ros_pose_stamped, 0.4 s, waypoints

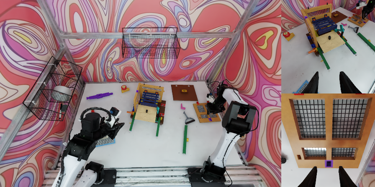R 379 -446 59, -1 0 -100, 4 -100 -1, 38. L 215 171 258, 64 -57 -52, -66 -75 1, 34. Camera -119 63 905, 63 -1 -77, -2 -100 -1
right_pose: {position: {x: 0.3788, y: -0.4465, z: 0.0588}, orientation: {x: -1.000, y: -0.021, z: 0.006, w: 0.003}}
right_gripper: {position: 0.0376}
left_pose: {position: {x: 0.2149, y: 0.1711, z: 0.2576}, orientation: {x: 0.816, y: -0.303, z: 0.459, w: 0.179}}
left_gripper: {position: 0.0335}

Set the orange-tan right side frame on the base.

right_pose: {position: {x: 0.3835, y: -0.4479, z: 0.0263}, orientation: {x: -1.000, y: -0.022, z: -0.002, w: -0.001}}
right_gripper: {position: 0.0365}
left_pose: {position: {x: 0.2151, y: 0.1713, z: 0.2577}, orientation: {x: 0.816, y: -0.303, z: 0.459, w: 0.178}}
left_gripper: {position: 0.0342}
